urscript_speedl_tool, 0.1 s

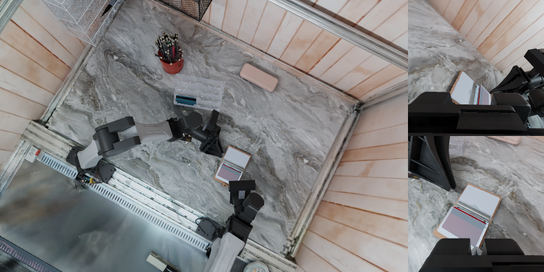R 135 1162 -55, -3 70 72, 100 -1 4, 0. L 66 1139 77, 86 24 -46, -21 -65 -73, 21. Camera 1182, 0 99 13, 100 0 0

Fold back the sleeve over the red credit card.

speedl(in_tool([0.003, 0.001, 0.016, 0.01, -0.01, 0.03]), a=5) # right
rq_move(255) # right
speedl(in_tool([-0.005, -0.015, 0.002, 0.22, -0.21, -0.66]), a=5) # left
rq_move(178) # left
